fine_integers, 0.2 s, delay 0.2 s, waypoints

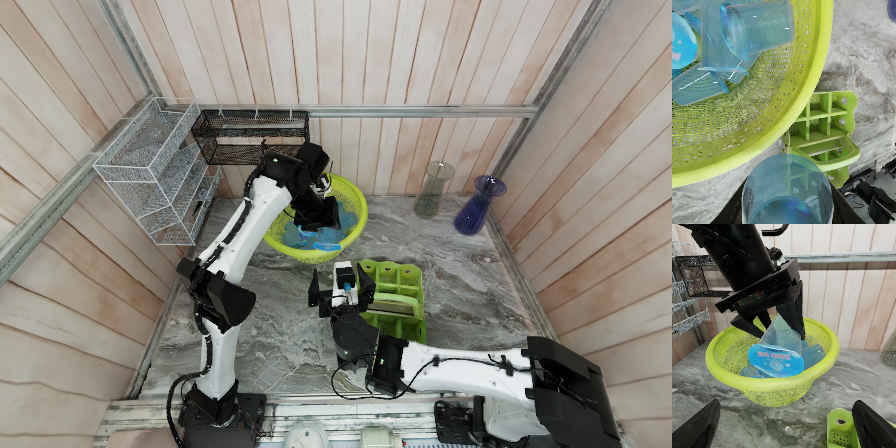R 250 42 264, 98 20 -4, 20 -98 -4, 94. L 384 70 255, 16 -39 -91, -9 -92 38, 44. Camera -51 28 799, 63 4 -77, 6 -100 0
24981,4220,26435,-21462,-1814,-20497,9380,38396,6997,25510,27341,-848,2420,4435

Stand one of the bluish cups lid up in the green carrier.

24904,3921,26209,-21378,-1691,-20633,9380,36205,6109,27488,26564,1252,2204,0
